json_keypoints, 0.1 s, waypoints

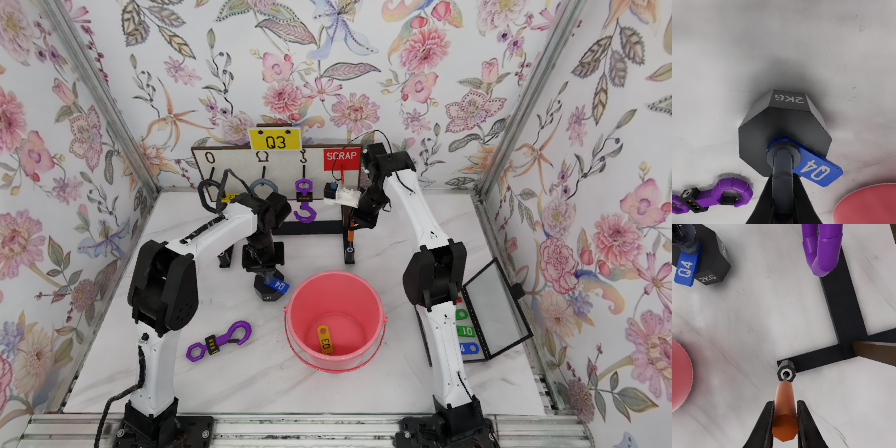R 462 -102 170, 8 42 -90, 97 -24 -3, 17. L 362 121 87, -3 2 -100, 13 -99 -2, 11. Camera -130 -55 880, 64 0 -77, 0 -100 1
{"right": {"points": [452.6, -151.9, 279.0, 444.2, -97.3, 170.9, 479.7, -105.9, 169.9]}, "left": {"points": [365.0, 119.2, 207.0, 363.9, 106.0, 86.7, 359.9, 136.8, 87.4]}}

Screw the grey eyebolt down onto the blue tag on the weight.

{"right": {"points": [452.1, -151.5, 279.0, 452.1, -99.3, 170.5, 471.5, -104.0, 170.1]}, "left": {"points": [366.0, 116.7, 207.4, 360.8, 106.3, 87.2, 367.4, 132.1, 87.6]}}
